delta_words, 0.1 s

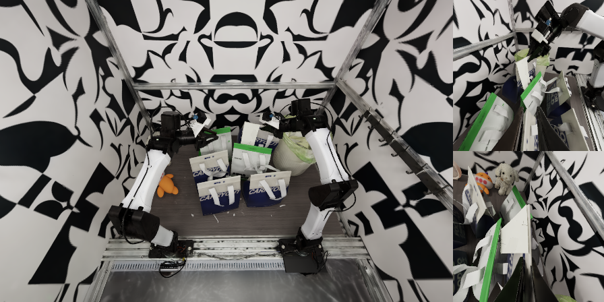R 183 521 567, -70 54 46, 20 -47 86, 11. L -45 490 477, 90 26 34, 35 3 -94, 22. Camera 893, 1 78 63, 100 -1 0

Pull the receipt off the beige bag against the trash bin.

R left 19 up 73 near 35 tipaway 9 ccw 7 tipleft 6 close 11 L right 12 down 5 away 4 tipnear 1 cw 2 tipleft 1 open 1
